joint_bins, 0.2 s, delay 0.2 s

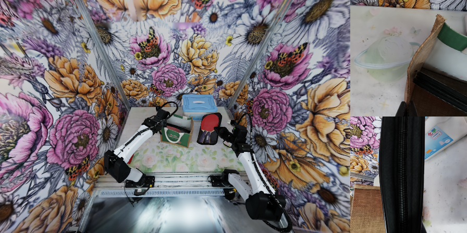R joints -6 51 39 -16 -28 43, 305 -251 223, 82 40 -40, -6 -64 -76, 16. L joints -31 84 79 -46 -26 -28, 362 171 242, 72 8 -69, 10 -100 -1, 5. Camera -138 59 882, 65 -1 -76, -1 -100 0

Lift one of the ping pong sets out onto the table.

128 141 113 153 134 141 0 128 128 128 128 128 128 0
